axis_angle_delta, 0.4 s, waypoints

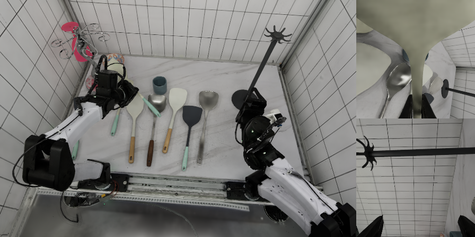R 286 -249 254, 99 -10 1, 1 0 -100, 92. L 354 207 169, 72 -36 -59, 32 -58 75, 10. Camera -190 8 867, 51 1 -86, 6 -100 3

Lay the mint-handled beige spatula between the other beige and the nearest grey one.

right position: 0.1 0.0 -0.6; rotation: -0.39 0.90 -0.20 1.4; gripper: 9.3
left position: -4.1 5.4 -2.2; rotation: 0.59 0.50 -0.64 20.8; gripper: 0.0
